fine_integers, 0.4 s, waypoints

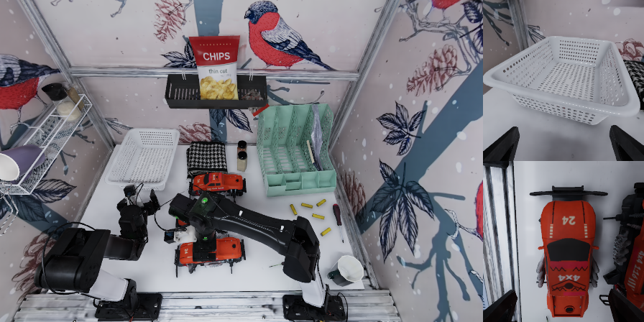R 152 63 153, -2 12 -99, 99 11 -1, 87. L 359 339 111, 94 28 -20, 28 -96 2, 87. Camera -117 -41 903, 64 -2 -77, 1 -100 3
15223,6271,15332,-20244,-22653,-1165,8700,35873,33942,11146,-22878,-3476,-18663,8700

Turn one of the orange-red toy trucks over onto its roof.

15701,6215,7971,-20153,-22656,-1342,8700,35874,33942,11148,-22877,-3476,-18663,8700
